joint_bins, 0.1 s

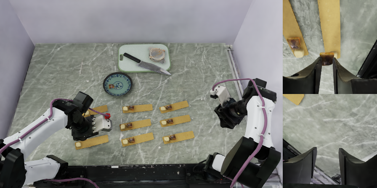R joints -27 71 57 -71 -22 -74, 190 -368 129, 25 29 -92, 74 -67 -1, 40. L joints -27 69 41 -56 11 53, 154 218 62, 1 -23 -97, -99 -17 3, 21. Camera -179 6 955, 52 -3 -85, -2 -100 3

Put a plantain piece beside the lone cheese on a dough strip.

128 128 128 128 128 128 115 126 127 126 129 128 126 54
